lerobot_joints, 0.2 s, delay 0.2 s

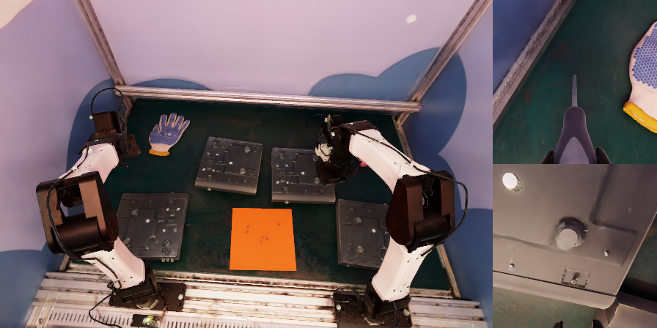R joints 18 111 89 -68 -1 0, 349 -204 97, 0 0 -100, 28 -96 0, 18. L joints 21 98 65 -18 -6 -8, 416 467 119, 55 30 -78, 49 -87 0, 26. Camera -92 43 851, 55 2 -84, 6 -100 2
{"right_j1.pos": 18.0, "right_j2.pos": 110.8, "right_j3.pos": 88.7, "right_j4.pos": -68.1, "right_j5.pos": -0.6, "right_j6.pos": 0.1, "right_grip.pos": 19, "left_j1.pos": 20.8, "left_j2.pos": 98.2, "left_j3.pos": 65.4, "left_j4.pos": -18.1, "left_j5.pos": -6.4, "left_j6.pos": -8.0, "left_grip.pos": 26}

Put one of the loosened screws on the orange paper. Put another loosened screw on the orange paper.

{"right_j1.pos": 18.0, "right_j2.pos": 110.8, "right_j3.pos": 88.7, "right_j4.pos": -68.1, "right_j5.pos": -0.6, "right_j6.pos": 0.1, "right_grip.pos": 20, "left_j1.pos": 20.3, "left_j2.pos": 100.8, "left_j3.pos": 62.7, "left_j4.pos": -9.6, "left_j5.pos": -7.2, "left_j6.pos": -7.8, "left_grip.pos": 0}
